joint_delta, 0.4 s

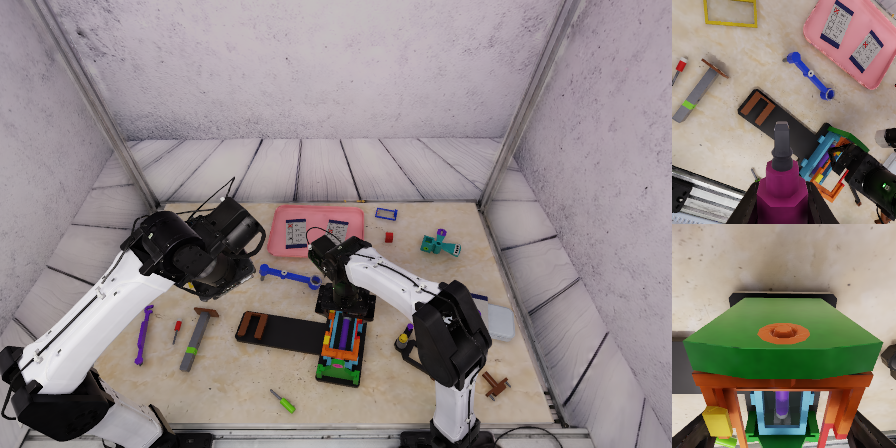R joints 40 106 85 -70 -1 48, 269 -90 100, 0 -1 -100, -17 -99 1, 82. L joints -44 88 109 -93 -17 -73, 246 131 307, 42 -1 -91, 47 -85 23, 27. Camera -133 -67 892, 66 0 -75, 0 -100 0

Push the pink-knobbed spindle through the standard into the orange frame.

R500500500500500500490 L374489495499482457473
